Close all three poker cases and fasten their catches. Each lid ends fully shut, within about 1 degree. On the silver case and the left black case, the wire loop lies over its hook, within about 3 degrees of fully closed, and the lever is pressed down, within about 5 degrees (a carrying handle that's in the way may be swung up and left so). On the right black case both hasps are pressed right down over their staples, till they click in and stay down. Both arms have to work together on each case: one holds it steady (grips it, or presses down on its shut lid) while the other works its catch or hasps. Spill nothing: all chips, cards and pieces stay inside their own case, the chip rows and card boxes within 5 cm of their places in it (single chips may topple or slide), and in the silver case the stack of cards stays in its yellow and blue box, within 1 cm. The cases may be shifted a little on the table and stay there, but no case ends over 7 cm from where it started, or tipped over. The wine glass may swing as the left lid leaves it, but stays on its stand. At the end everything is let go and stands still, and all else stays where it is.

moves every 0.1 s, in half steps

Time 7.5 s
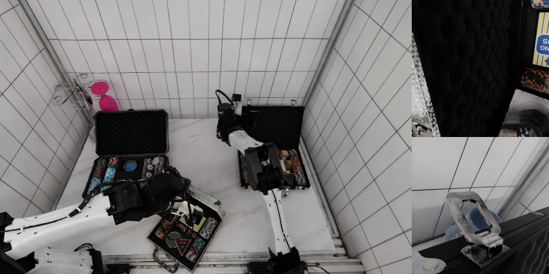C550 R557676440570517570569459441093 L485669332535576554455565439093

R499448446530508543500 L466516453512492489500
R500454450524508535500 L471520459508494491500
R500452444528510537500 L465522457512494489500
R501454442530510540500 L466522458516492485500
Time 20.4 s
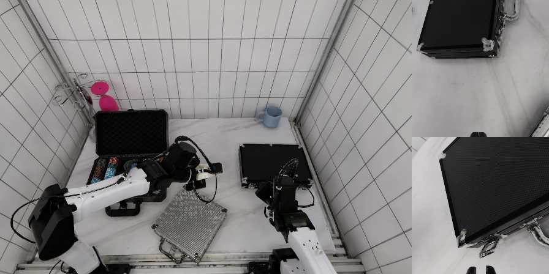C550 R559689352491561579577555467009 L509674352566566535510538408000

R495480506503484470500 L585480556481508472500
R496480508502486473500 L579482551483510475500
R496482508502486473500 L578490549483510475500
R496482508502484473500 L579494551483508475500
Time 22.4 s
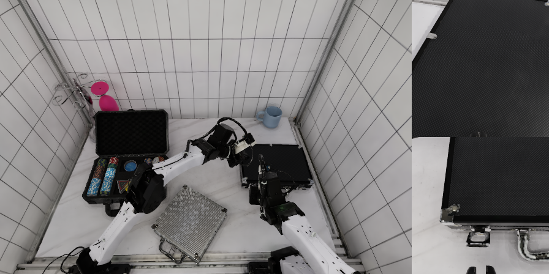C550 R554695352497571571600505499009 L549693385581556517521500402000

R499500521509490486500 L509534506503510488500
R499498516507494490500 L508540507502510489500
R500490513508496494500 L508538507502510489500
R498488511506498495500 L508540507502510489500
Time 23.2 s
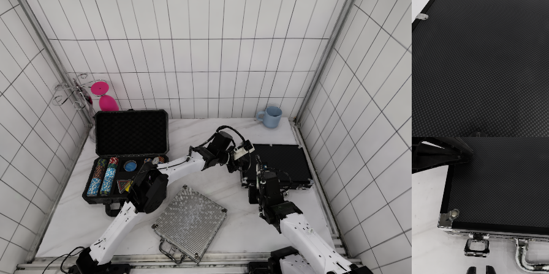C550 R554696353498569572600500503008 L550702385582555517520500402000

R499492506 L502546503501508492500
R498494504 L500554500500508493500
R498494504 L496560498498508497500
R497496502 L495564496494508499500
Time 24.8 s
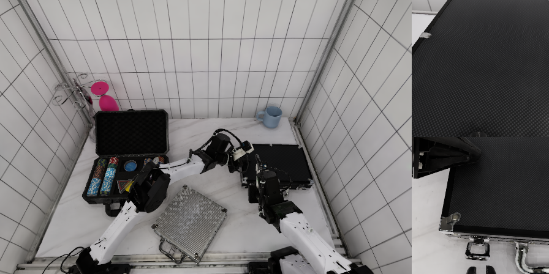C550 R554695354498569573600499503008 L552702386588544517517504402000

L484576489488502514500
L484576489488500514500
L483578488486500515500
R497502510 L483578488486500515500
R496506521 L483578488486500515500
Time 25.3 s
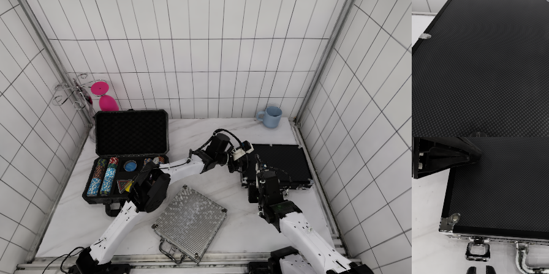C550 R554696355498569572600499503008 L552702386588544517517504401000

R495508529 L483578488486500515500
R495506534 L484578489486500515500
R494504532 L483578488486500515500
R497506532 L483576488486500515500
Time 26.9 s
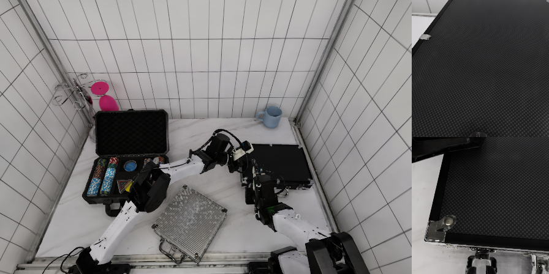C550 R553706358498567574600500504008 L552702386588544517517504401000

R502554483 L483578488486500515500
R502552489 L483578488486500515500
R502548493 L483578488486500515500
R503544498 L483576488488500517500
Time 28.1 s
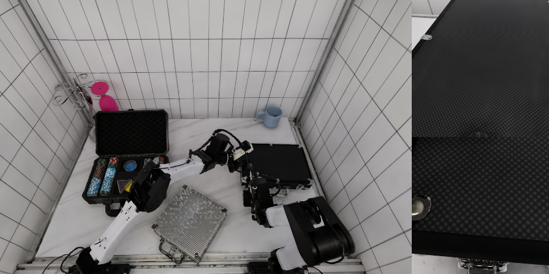C550 R553718360498570572600499503008 L552702387589543517517505402000

R501496514 L484576482486502518500
R502496513 L484576482485502519500
R501496512 L484574482483502518500
R501496512 L484574482483502518500
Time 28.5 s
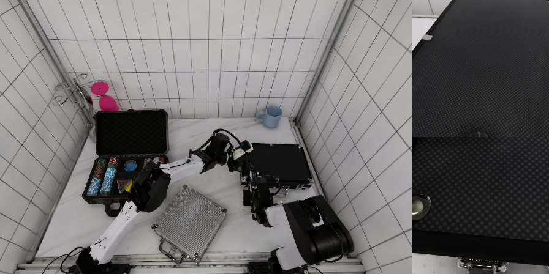C550 R553718361498570572600500503008 L552702387589543518517505402000

R502492499 L483574481485500516500
R500488487 L484574479485500516500
R501476472 L483576481485500519500
R502466456 L481574482485500519500
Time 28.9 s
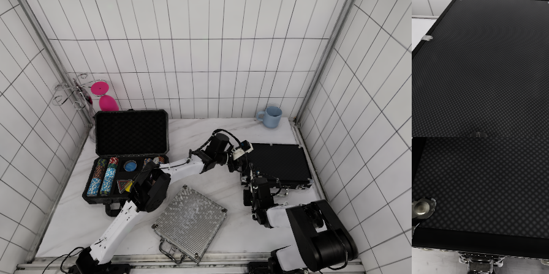C550 R553716360498569572600500503008 L552702387589542517517505402000

R503464445 L482574483485500519500
R506482432490502497500 L481576482485500519500
R509506436485502496500 L481574482485500519500
R512526440479504496500 L481574482485500519500
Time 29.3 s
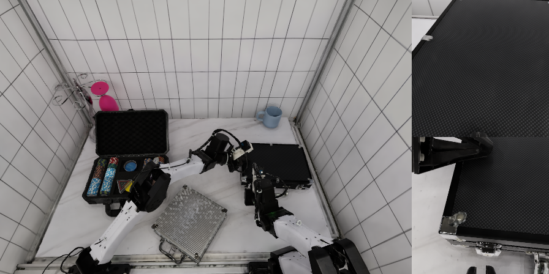C550 R551703357495561579600502505008 L552702387589542517517505402000

R514542449478504494500 L481576482485500519500
R513546458480504493500 L481576482485500519500
R510540467484502495500 L481574482485500519500
R508534471488502497500 L481576482485500519500
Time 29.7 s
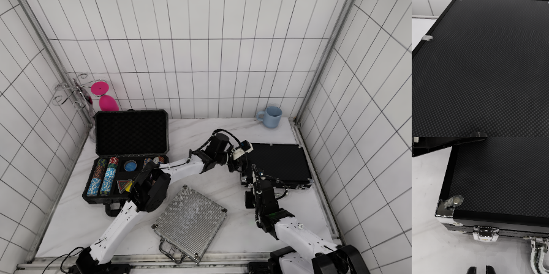C550 R552705354497565576600500504008 L552702387589542517517505402000

R508532474488502497500 L481576482485500519500
R508530474489502498500 L481574482485500519500
R507524480490502497500 L481576482485500519500
R503514488 L481574482485500519500
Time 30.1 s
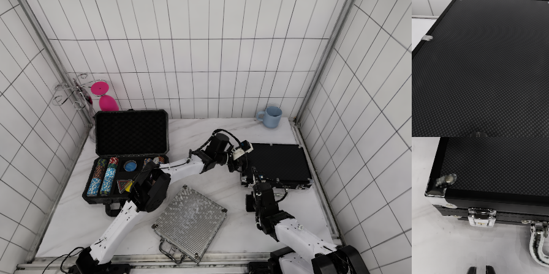C550 R553708351498568573600499503008 L552702387589542517517505402000

R501504494 L481574482485500519500
L481574482485500519500
L481574482485500519500
L481576482485500519500
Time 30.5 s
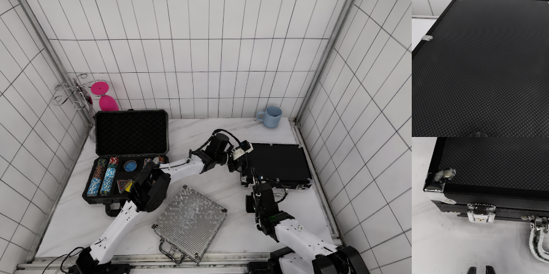C550 R553709351498569573600499503008 L552702387589542517517505402000

L481574482485500519500
L481576482485500519500
R500510513501500502509 L481574482485500519500
R498520524501500502509 L483576481485500519500
R498526534501500502505 L481574482485500519500
R494522542 L481574482485500519500
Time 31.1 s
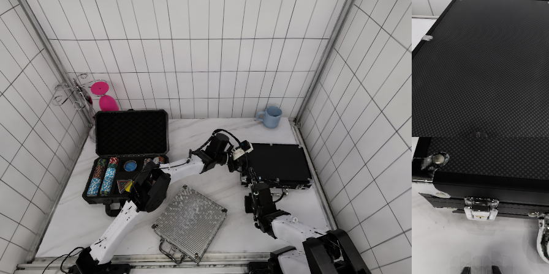C550 R553713352500571570600498503016 L552702387589542517517505402000

R495512549510498503500 L481574482485500519500
R493504560514496505500 L481574482485500519500
R492494559516496505500 L481576482485500519500
R493490553512496503500 L481574482485500519500
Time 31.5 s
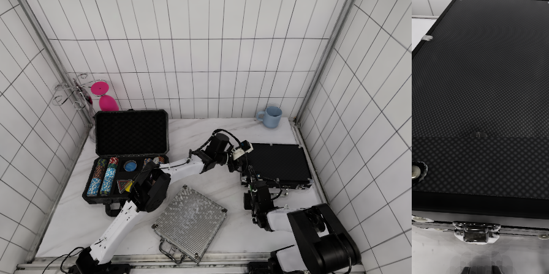C550 R553718357500571571600499501016 L552702387589542517517505402000

R493490540508494501500 L481574482485500519500
R495490536506494501500 L481574482485500519500
R497490532506496501500 L481576482485500519500
R496490528504496502500 L481574482485500519500
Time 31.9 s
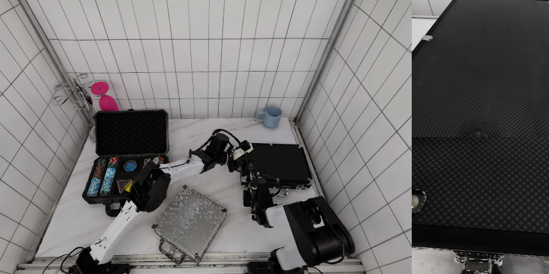C550 R553718360499570572600499502016 L552702387589542517517505402000

R495490524503496500500 L481574482485500519500
R496492521 L481574482485500519500
R496492518 L481574482485500519500
R496492518 L481574482485500519500
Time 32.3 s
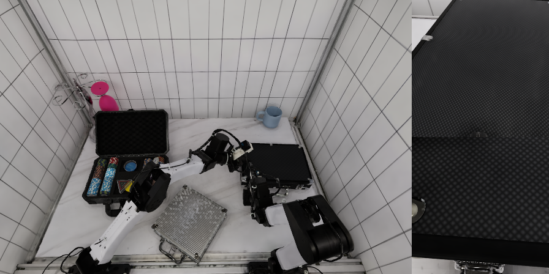C550 R553718361499570572600500502016 L552702387589542517517505402000

R496488508504496499500 L481576482485500519500
R496486498504496499500 L481574482485500519500
R495478481 L481576482485500519500
R497470467 L481574482485500519500
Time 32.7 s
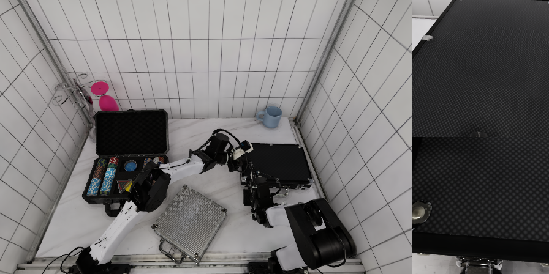C550 R553715360499568573600500502016 L552702387589542517517505402000

R499466453 L481576482485500519500
R500470447 L483576481485500519500
R505484451493500498500 L481576482485500519500
R508500454488502497500 L481576482485500519500
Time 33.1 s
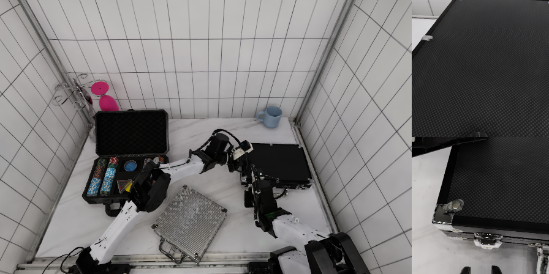C550 R552707356496564577600501504016 L552702387589542517517505402000

R509518463485502496500 L481574482485500519500
R507522472488502497500 L481574482485500519500
R505518484490502497500 L481576482485500519500
R503514488494502499500 L481574482485500519500
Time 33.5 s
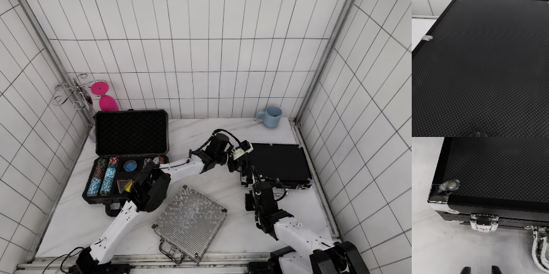C550 R552708353498568574600499504016 L552702387589542517517505402000

R501508492 L481574482485500519500
R502506493 L481574482485500519500
R502506496 L481576482485500519500
R502504496 L481574482485500519500
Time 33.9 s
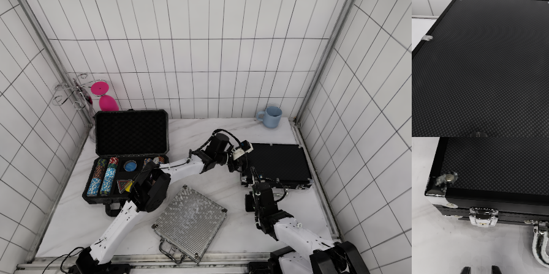C550 R552709352498568573600499504016 L552702387589542517517505402000

L481576482485500519500
L481574482485500519500
L481574482485500519500
L481574482485500519500
R524480499 L481576482485500519500
R549464498500496500500 L483574481485500519500
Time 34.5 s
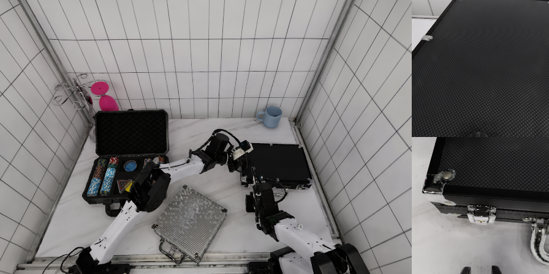C550 R555708351499568573600500502016 L552702387589542517517505402000

R570452497500492500500 L483576481485500519500
R570452497499486498500 L481576482485500519500
R536466498496480498500 L481574485485500519500
R533472500496482498500 L481574482485500519500
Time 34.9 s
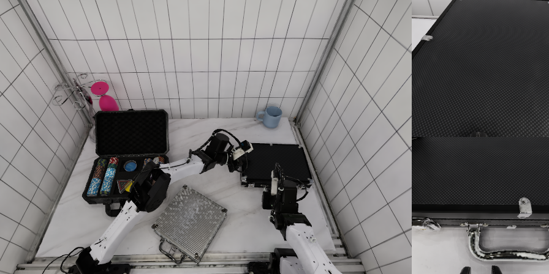C550 R568702351502568574600500497016 L552702387589542517517505402000

R540474500497486500500 L483574481485500519500
R551470504500492500500 L483574481485500519500
R557466509502494499500 L482574483485500519500
R557468512502494499500 L481574485485500519500
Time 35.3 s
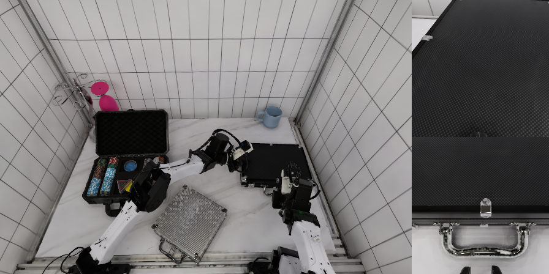C550 R578699350504569573600500494016 L552702387589542517517505402000

R555468513503494500500 L482574483485500519500
R561470514503496500500 L481576482485500519500
R562472516503496500500 L481574482485500519500
R552470516506496498500 L481574482485500519500
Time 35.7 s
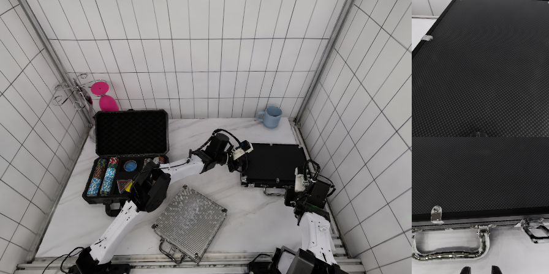C550 R590698351508570571599501488016 L552702387589542517517505402000

R546474521506494498500 L481576482485500519500
R539480521506494498500 L481576482485500519500
R540480523506494498500 L481574482485500519500
R531478521508496497500 L481574482485500519500
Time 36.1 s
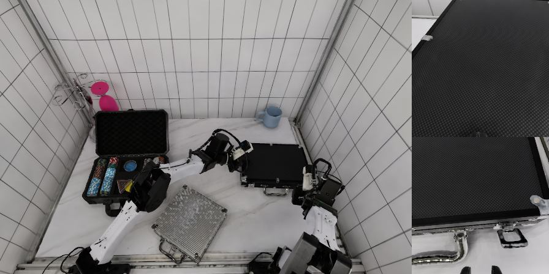C550 R597698351508572569599502486016 L552702387589542517517505402000

R528476524509494496500 L481574482485500519500
R524476525511494494500 L481574482485500519500
R527478525509496496500 L481576482485500519500
R525476523509496496500 L481574482485500519500
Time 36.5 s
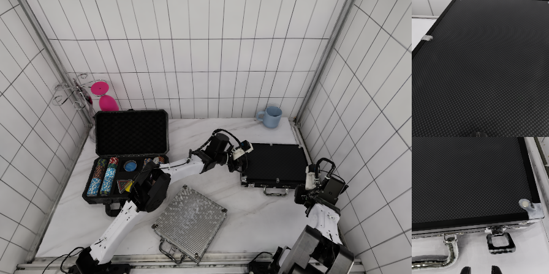C550 R599699352509572569599502485016 L552702387589542517517505402000

R527476525509496496500 L481576482485500519500
R528476524511496494500 L481576482485500519500
R524478522509496496500 L481574482485500519500
R519478521509496496500 L483576481485500519500
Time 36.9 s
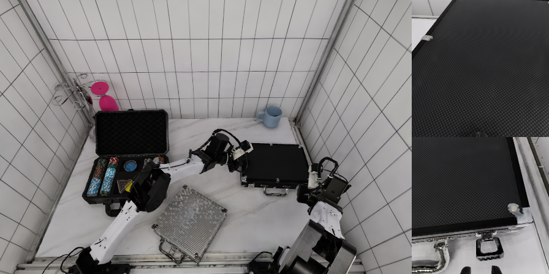C550 R602699353510572569599502483016 L552702387589542517517505402000

R513476520509494496500 L481574482485500519500
R512476519509494496500 L481574482485500519500
R511476517509494496500 L481576482485500519500
R509478518509494496500 L481574482485500519500
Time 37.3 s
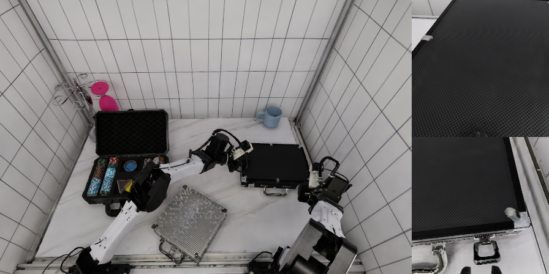C550 R603698354511571570599501484016 L552702387589542517517505402000

R506480515508494497500 L481574482485500519500
R502488509506496498500 L481574482485500519500
R502494503 L481574482485500519500
R500500500 L481576482485500519500
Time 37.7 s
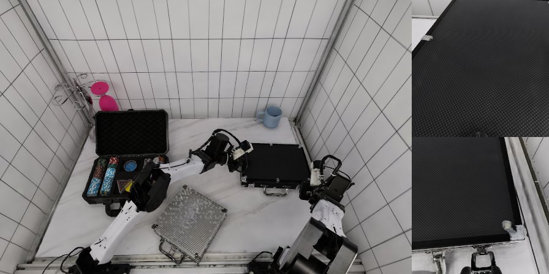C550 R604696356510568573599500486016 L552702387589542517517505402000

L481576482485500519500
L481576482485500519500
L481574482485500519500
R499504498 L481576482485500519500
R499504498 L481576482485500519500
R499504498 L481576482485500519500
R499504498 L481576482485500519500
R499504498 L481576482485500519500
R499504498 L481574482485500519500
R499504498 L481574482485500519500
R499504498 L481576482485500519500
R500504497 L481574482485500519500
R500504497 L481576482485500519500
R500504497 L481576482485500519500
R499504498 L481576482485500519500
R499504498 L481576482485500519500
R502508509498496501500 L483574481485500519500
R506512518498492501500 L481574482485500519500
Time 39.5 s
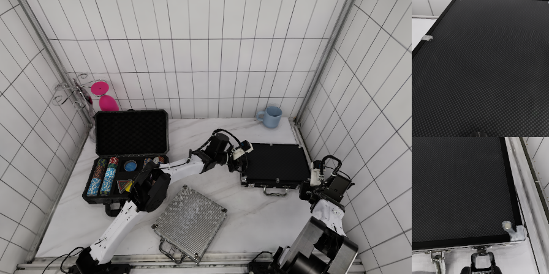C550 R604697356509569572599501486016 L552702387589542517517505402000

R505514526500492500500 L481576482485500519500
R505502534503492498500 L481574482485500519500
R508490534508494494500 L481576482485500519500
R507490530508494494500 L481576482485500519500
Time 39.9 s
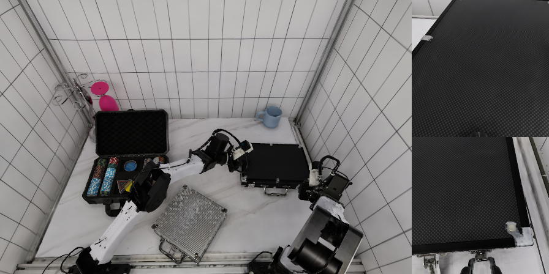C550 R604701358507571571599503488016 L552702387589542517517505402000

R505496519506496495500 L481574482485500519500
R503500510506496495500 L481576482485500519500
R498504501505496496500 L481576482485500519500
R497514492 L481574482485500519500
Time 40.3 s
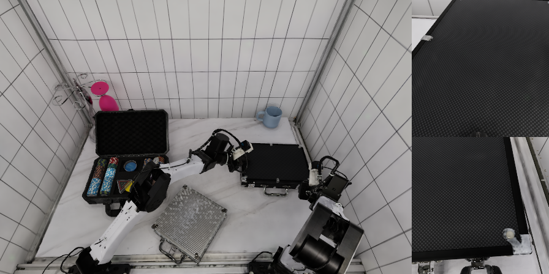C550 R605702359508569572599501488016 L552702387589542517517505402000

R496520485 L481576482485500519500
R495522481 L481574482485500519500
R495528481 L481576482485500519500
R495530484 L481576482485500519500
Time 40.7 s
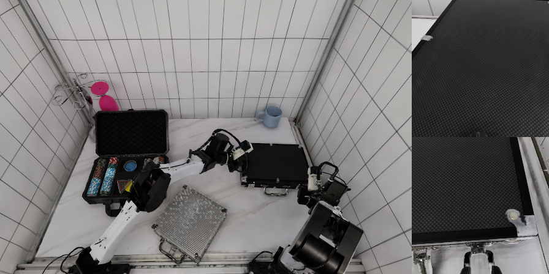C550 R604706355508569572599501488016 L552702387589542517517505402000

R496532491 L481574482485500519500
R498532494 L481574482485500519500
R500530500 L481574482485500519500
R501530504 L483576481485500519500
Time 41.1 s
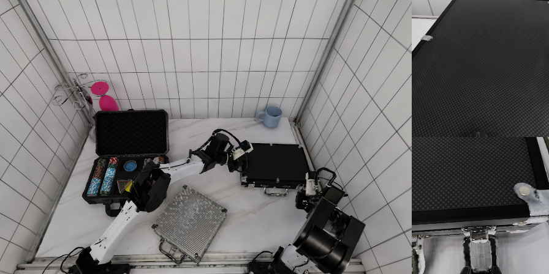C550 R604712354507570571599502488016 L552702387589542517517505402000

R501524514505496496500 L481574482485500519500
R501520522505498496500 L481574482485500519500
R503510530506498495500 L481576482485500519500
R504504532505498496500 L481574482485500519500
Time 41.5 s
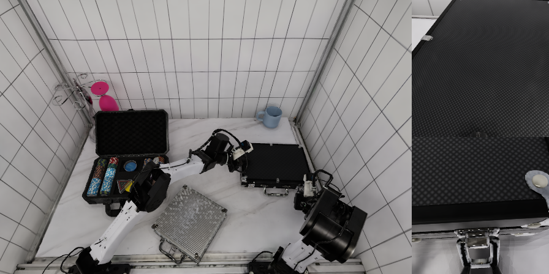C550 R604717355507570571599501489016 L552702387589542517517505402000

R504498532 L481576482485500519500
R504492532 L481574482485500519500
R506490531 L481574482485500519500
R505490526 L481576482485500519500
